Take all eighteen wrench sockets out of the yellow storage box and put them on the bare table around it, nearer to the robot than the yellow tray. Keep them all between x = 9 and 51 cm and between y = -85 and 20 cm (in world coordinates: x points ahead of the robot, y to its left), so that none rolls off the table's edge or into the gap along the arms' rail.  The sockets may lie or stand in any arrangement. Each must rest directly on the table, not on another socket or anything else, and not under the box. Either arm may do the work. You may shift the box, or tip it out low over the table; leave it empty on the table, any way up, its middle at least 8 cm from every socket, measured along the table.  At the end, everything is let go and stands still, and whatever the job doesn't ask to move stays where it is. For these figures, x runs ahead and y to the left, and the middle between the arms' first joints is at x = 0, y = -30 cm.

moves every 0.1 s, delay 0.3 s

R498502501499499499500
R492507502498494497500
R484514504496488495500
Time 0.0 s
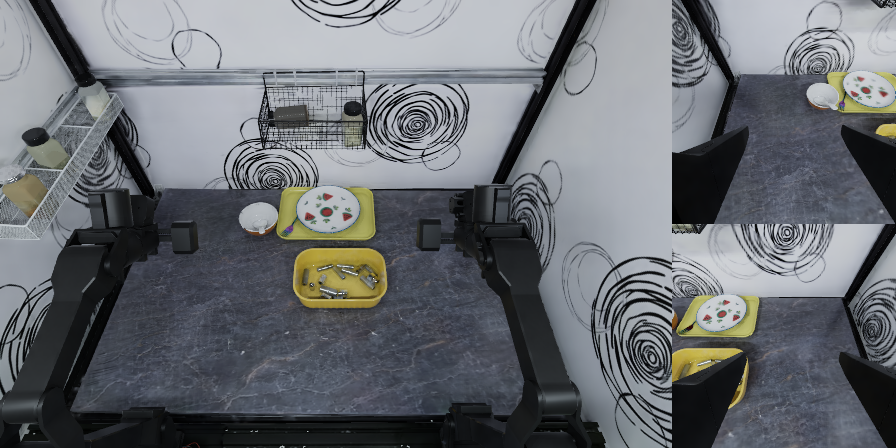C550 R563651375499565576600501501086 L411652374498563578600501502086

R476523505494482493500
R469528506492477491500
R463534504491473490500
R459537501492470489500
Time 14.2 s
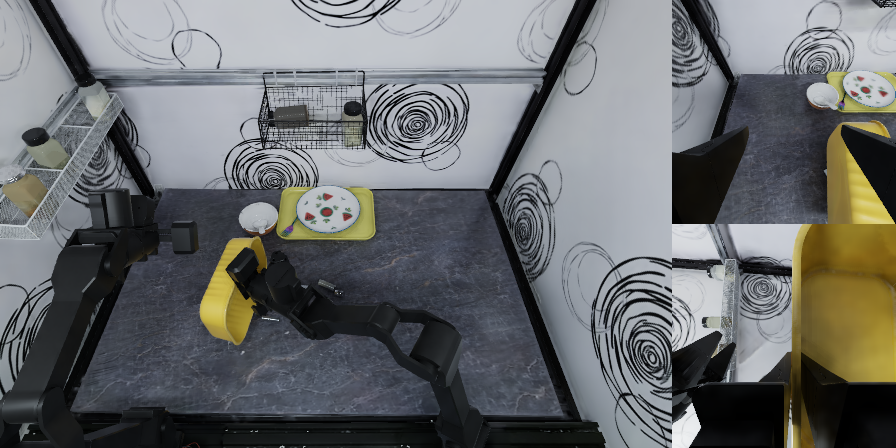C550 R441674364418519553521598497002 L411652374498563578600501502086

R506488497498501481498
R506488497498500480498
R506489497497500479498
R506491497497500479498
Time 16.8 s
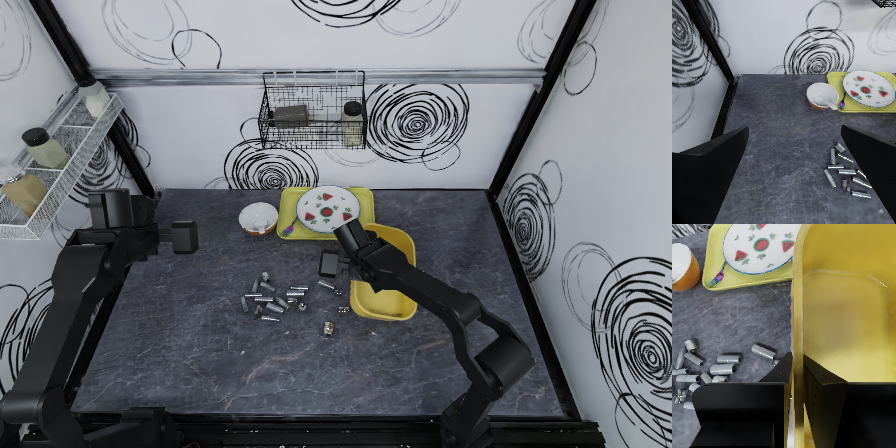C550 R525700375495586551600508497002 L411652374498563578600501502086

R539521478494498490498
R523512486497498494498
R509505494
R502502498
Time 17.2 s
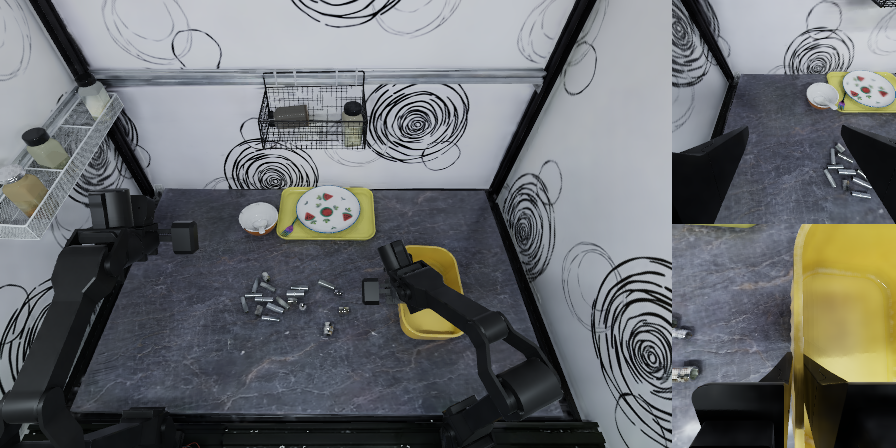C550 R545710365507590544600491501002 L411652374498563578600501502086

hold
hold
hold
hold
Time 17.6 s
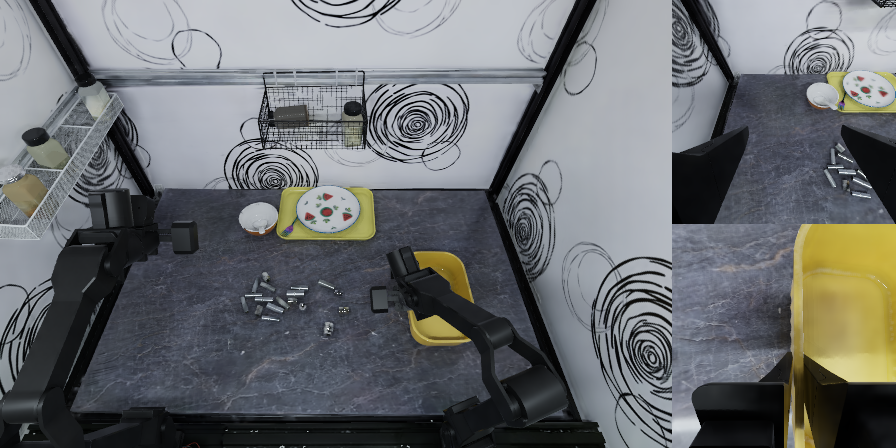C550 R546711365508590544600490501002 L411652374498563578600501502086

hold
R500502500
R500505500
R500505501
R501505500
R501504500
R500505500
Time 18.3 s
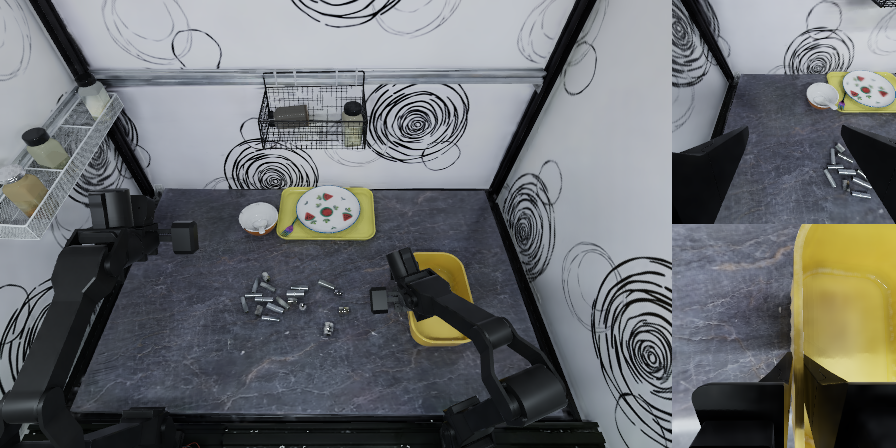C550 R546713365508590544600490501002 L411652374498563578600501502086

R500505500
R499505499
R500504499
R500505500
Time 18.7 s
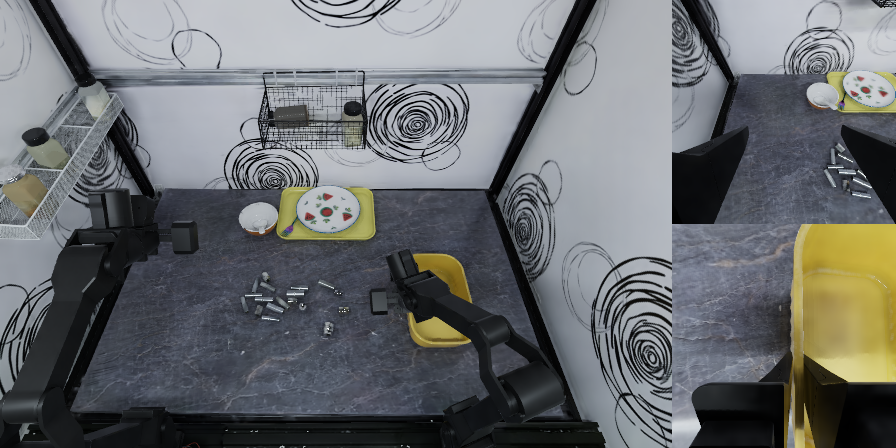C550 R546714365508589544600490501002 L411652374498563578600501502086

R500505500
R500506499
R500504500
R500502500500500500518
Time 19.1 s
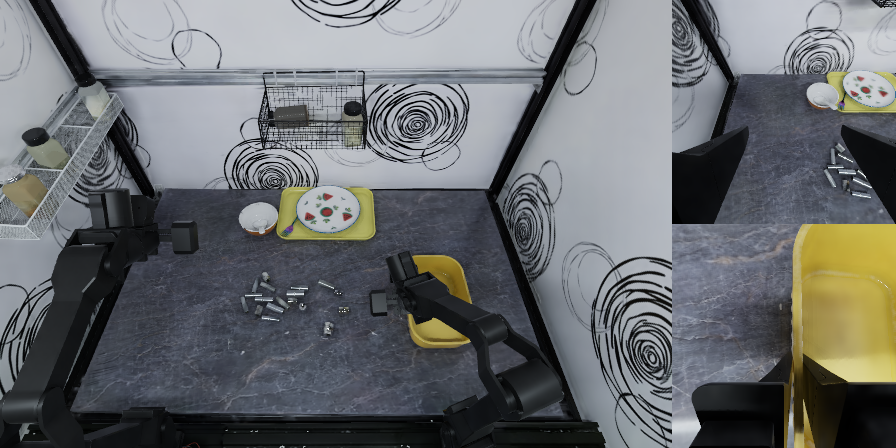C550 R546716365508589544600490501002 L411652374498563578600501502086

R500500500500500500518
R500501499499500500515
hold
hold
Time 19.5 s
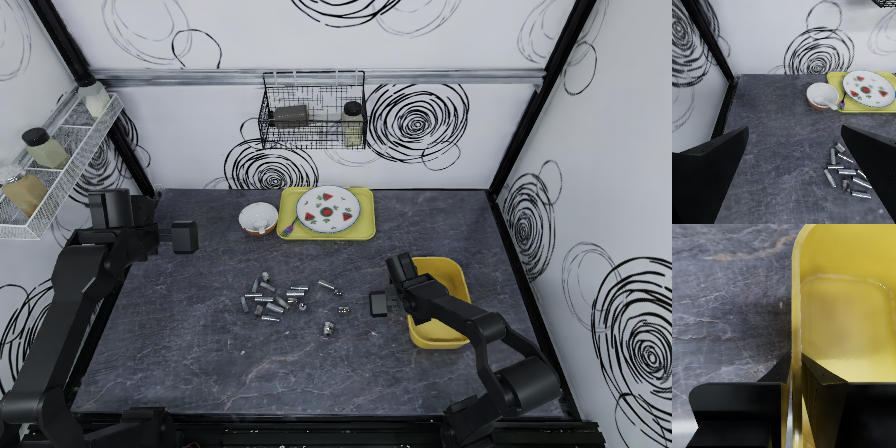C550 R546717365508589544600490502023 L411652374498563578600501502086

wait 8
R500495498500500500505
R500490496500500500505
R499486496500500500508
R499486495500500500505
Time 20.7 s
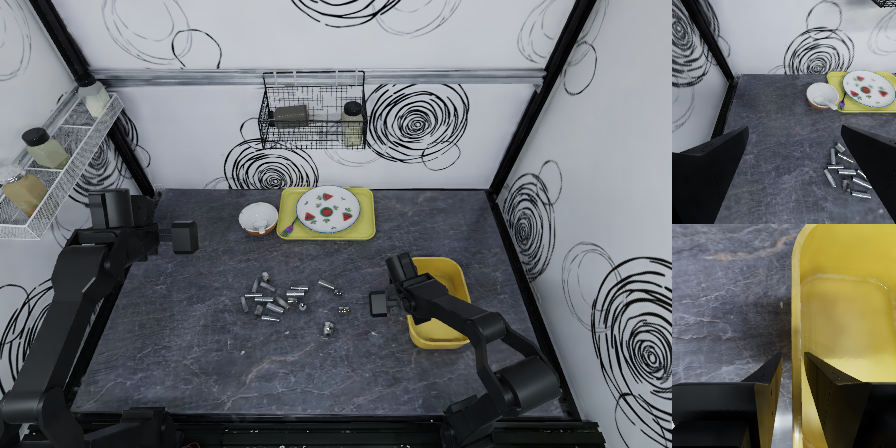C550 R546716364508590543600490502021 L411652374498563578600501502086

R500486495500501500509
R499486495500501500506
R499485496501500500508
R500485496501500500505
